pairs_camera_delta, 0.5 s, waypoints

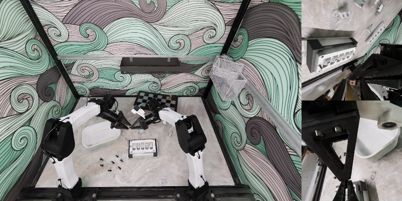R -108 162 813, -90 44 5, -3 -18 98, 4. L -138 156 807, 76 55 36, 62 -77 -13, 22. Camera 854, 1 -69 -72

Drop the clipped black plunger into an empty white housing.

R: position x=+0 y=+0 z=+0 grip=-4 | L: position x=+0 y=+1 z=+1 rotation rx=-0.2 ry=+0.1 rz=+0.2 grip=-22
